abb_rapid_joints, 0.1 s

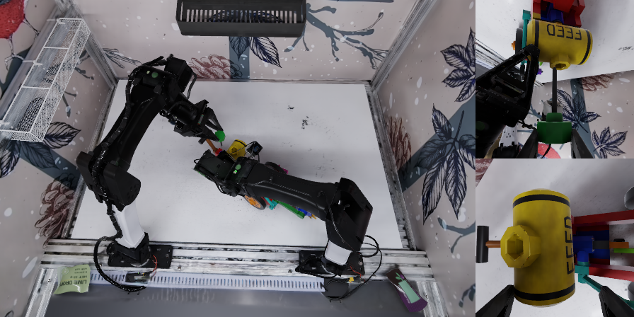R joints 64 102 82 -49 33 98, 259 19 142, 61 5 -79, -51 -74 -45, 79. L joints -20 110 118 -89 46 -96, 308 60 259, -15 -70 -70, 96 -26 6, 29. Camera -100 -22 908, 45 3 -89, 4 -100 -1
T_ROB_R: MoveAbsJ [64.2,102.2,82.0,-48.7,32.6,98.3], vmax, fine, tool0;
T_ROB_R: g_MoveTo 78.9;
T_ROB_L: MoveAbsJ [-20.2,110.4,118.1,-89.4,46.5,-96.3], vmax, fine, tool0;
T_ROB_L: g_MoveTo 29.1;

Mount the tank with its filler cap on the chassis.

T_ROB_R: MoveAbsJ [65.9,99.7,85.4,-53.9,34.9,101.1], vmax, fine, tool0;
T_ROB_R: g_MoveTo 79.8;
T_ROB_L: MoveAbsJ [-23.3,115.1,129.3,-93.3,45.7,-104.0], vmax, fine, tool0;
T_ROB_L: g_MoveTo 0.0;
